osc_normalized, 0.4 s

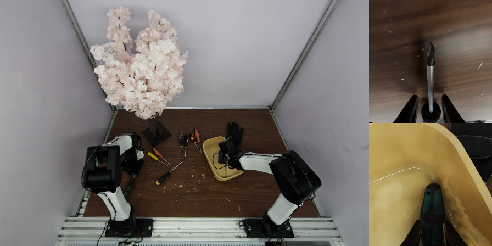R 356 -171 20, 57 -6 -82, -7 -100 2, 27. L 244 334 22, -26 5 -96, -23 -97 1, 32. Camera -116 65 881, 64 0 -77, 0 -100 0

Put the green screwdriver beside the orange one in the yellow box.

[-0.002, 0.000, 0.001, 0.000, 0.000, 0.000, 0.70, 0.000, 0.000, 0.000, 0.000, 0.000, 0.000, 0.32]
